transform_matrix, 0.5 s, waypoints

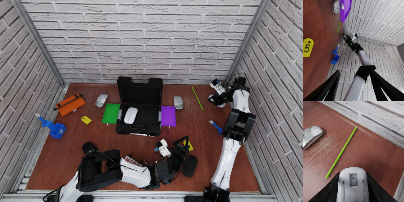R 584 -447 57, 52 41 -75, 60 -80 -1, 56. L 221 -213 163, 82 -58 0, 13 18 97, 72. Camera -119 -43 881, 63 -1 -77, 0 -100 2
right matrix: 0.602 0.602 0.525 0.584 0.443 -0.798 0.407 -0.447 0.664 -0.012 -0.747 0.057; gripper: 0.056
left matrix: 0.565 0.127 0.815 0.221 0.795 0.183 -0.579 -0.213 -0.223 0.975 0.002 0.163; gripper: 0.072

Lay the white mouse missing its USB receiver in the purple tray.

right matrix: 0.599 0.602 0.529 0.583 0.443 -0.799 0.408 -0.447 0.668 -0.010 -0.744 0.060; gripper: 0.045
left matrix: 0.565 0.127 0.815 0.221 0.794 0.184 -0.579 -0.213 -0.224 0.975 0.003 0.163; gripper: 0.073
